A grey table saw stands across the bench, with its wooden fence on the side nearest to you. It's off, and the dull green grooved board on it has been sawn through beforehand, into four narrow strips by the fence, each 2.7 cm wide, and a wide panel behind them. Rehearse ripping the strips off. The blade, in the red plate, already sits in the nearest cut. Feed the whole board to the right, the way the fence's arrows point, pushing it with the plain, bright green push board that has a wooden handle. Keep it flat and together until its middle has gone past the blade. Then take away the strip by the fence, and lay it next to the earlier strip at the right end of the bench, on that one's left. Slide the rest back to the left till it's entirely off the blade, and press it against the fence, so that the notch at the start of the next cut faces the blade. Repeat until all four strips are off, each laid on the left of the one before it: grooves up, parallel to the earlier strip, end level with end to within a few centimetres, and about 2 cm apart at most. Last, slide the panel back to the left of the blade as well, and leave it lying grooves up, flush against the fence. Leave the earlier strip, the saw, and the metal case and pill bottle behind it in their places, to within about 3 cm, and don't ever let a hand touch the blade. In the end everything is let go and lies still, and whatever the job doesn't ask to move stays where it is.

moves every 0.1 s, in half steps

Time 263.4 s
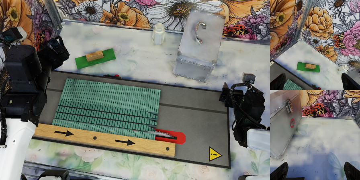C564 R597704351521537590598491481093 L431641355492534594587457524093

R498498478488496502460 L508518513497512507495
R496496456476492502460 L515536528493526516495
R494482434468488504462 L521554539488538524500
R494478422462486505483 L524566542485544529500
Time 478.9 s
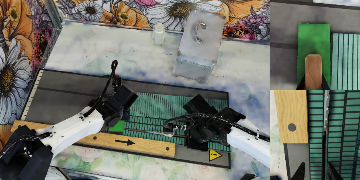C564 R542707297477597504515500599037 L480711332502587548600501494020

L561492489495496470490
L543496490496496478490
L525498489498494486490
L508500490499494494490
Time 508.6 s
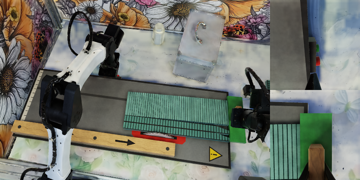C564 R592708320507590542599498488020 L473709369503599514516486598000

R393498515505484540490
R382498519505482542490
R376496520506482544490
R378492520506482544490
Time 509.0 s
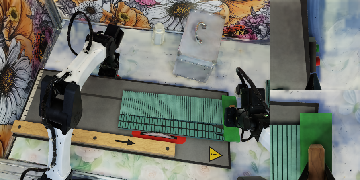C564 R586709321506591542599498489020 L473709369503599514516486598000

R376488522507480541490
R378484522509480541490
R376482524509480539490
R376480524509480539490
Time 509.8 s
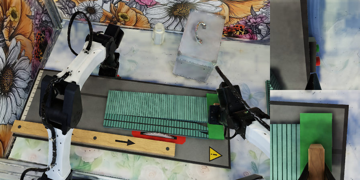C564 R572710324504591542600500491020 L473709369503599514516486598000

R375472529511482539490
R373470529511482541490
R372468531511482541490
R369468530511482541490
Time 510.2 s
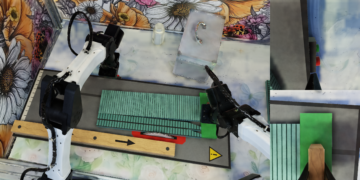C564 R566710325503591542600500492020 L473709369503599514516486598000

R369466530513482540490
R371464529513482540490
R373464529513482540490
R373464531513482540490
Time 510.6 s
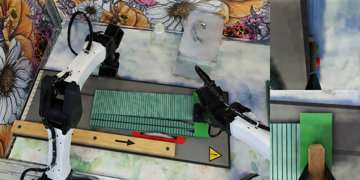C564 R559710326503591542600501492020 L473709369503599514516486598000

R373464531511484541490
R371464529512484543490
R369464528512484543490
R367462528512484543490
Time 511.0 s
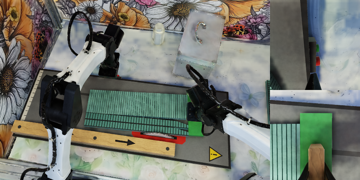C564 R554710327502591542600500493020 L473709369503599514516486598000

R367462528512484543490
R367462528512484543490
R367460526514484544490
R379460526514484542490
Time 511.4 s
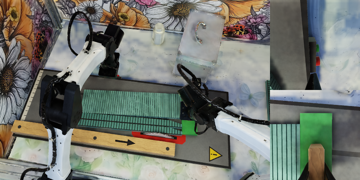C564 R548710328502591542600501494020 L473709369503599514516486598000

R390460524514484542490
R424472518510490533490
R447480512508492523490
R455482510508494521490
R469486508505494515490
R480490504504496511490
R488492500503498508490
R496494499503498504490
R502496498502498502490
R503498495
R507496495500500500490
R513496494
R519496491500500498490
R523496490499500496490
R520496488
R518496489
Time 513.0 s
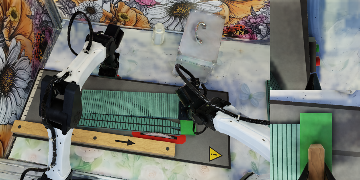C564 R547710328502591542600501494020 L473709369503599514516486598000

R518496489
R518498489
R518498489
R518498489
R518500489
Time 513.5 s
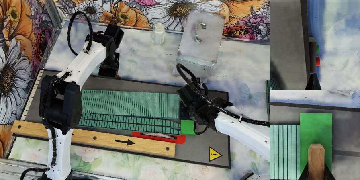C564 R548709328501590543600502494020 L473709369503599514516486598000

R516504487
R510508490495500495490
R507506493
R504502497
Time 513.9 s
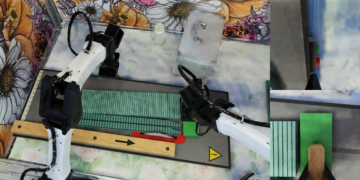C564 R549709326502591541600500494020 L473709369503599514516486598000

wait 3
R494500503
R489500504502500502490
R483500505
R479500508503502504490
R479500508
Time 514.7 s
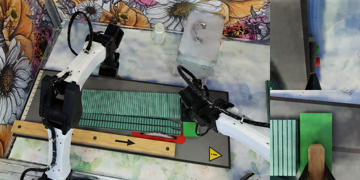C564 R549709326502591541600500495020 L473709369503599514516486598000

R479500510
R480498512
R480498514
R482496513
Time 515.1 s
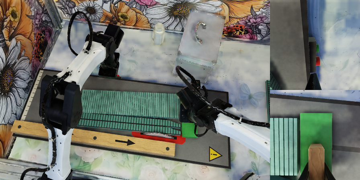C564 R548710325502591540600500494020 L473709369503599514516486598000

R484494515
R484494515
R484494515
R488494512
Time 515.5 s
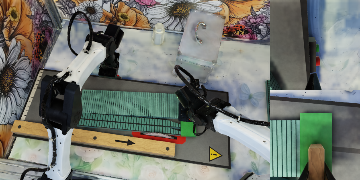C564 R547709326502591541600500494020 L473709369503599514516486598000

R491496508
R493498505
R495498505
R495498505
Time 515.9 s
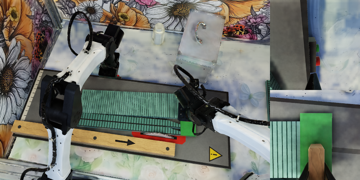C564 R547710326503591541600500494020 L473709369503599514516486598000

R494498503
R494498503
R494496503
R494498503
R494498503
R494498503
R494498503
R483496509503498508490
R473494517506498509490
R461488519507496515490
R449484523509494519490
R439478525512492524490
R428472527514490530490
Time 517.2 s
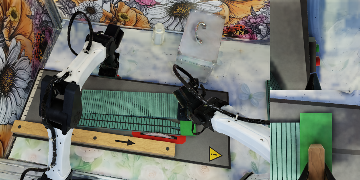C564 R547710327504591541600499493020 L473709369503599514516486598000

R416468529514490534490
R404462533517488540490
R393458536518486544490
R381452540519486549490
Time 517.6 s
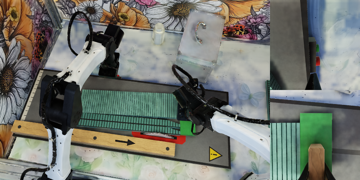C564 R546710327505591542600498493020 L473709369503599514516486598000

R373452539519486549490
R369454538519486549490
R368454536517486550490
R368456534517486548490
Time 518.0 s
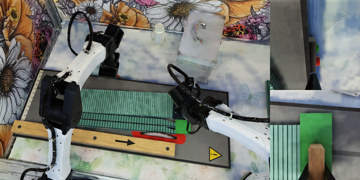C564 R542709329502590543600500493020 L473709369503599514516486598000

R368456534515486548490
R368456532514486546490
R367456530514488546490
R368456526514488544490
